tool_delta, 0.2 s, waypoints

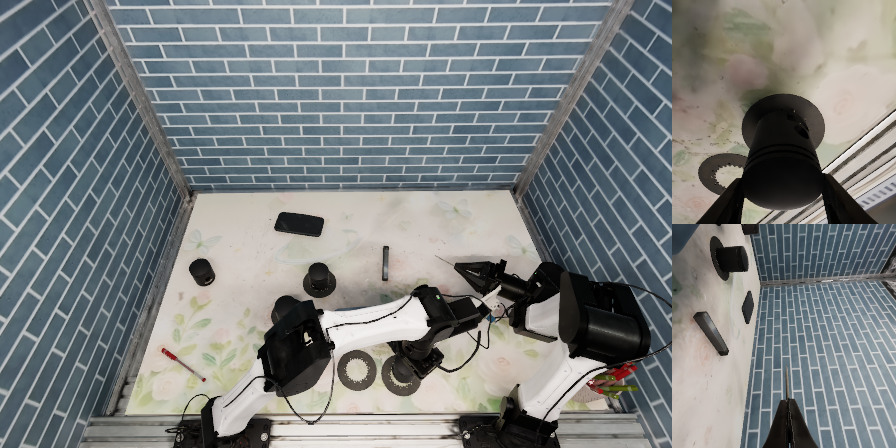R 302 734 467, -88 1 47, 0 -100 2, 2. L 160 806 267, -2 100 -1, 60 0 -80, 56. Camera 889, 0 77 64, 100 0 0

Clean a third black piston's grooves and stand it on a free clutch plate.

R501503500500500499498 L500500500500500500459
